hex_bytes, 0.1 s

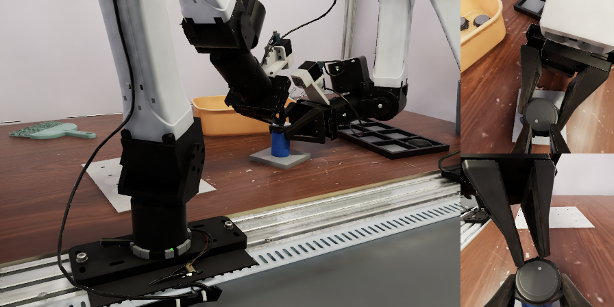R 99 210 765, -86 16 -49, -49 1 87, 40. L 81 181 746, 44 68 58, 80 -1 -60, 18. Camera 266, 0 32 95, 100 0 0

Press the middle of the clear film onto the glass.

8008008008008008009FE80F8007F380280B802CF5
